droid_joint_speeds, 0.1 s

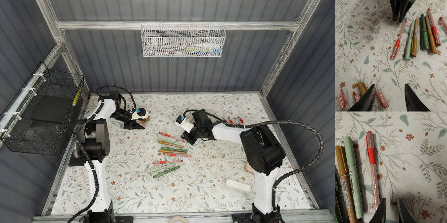R joints 27 117 72 -9 -16 -22, 411 -32 26, 36 52 -78, 82 -57 0, 19. L joints 1 128 104 -62 49 98, 445 184 93, 5 -75 -66, -98 9 -17, 46. Camera -134 61 877, 64 -1 -77, -2 -100 -1

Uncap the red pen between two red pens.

[0.00, -0.02, -0.02, 0.01, 0.00, -0.02, 0.80, 0.00, 0.00, 0.00, 0.00, 0.00, 0.00, 0.52]
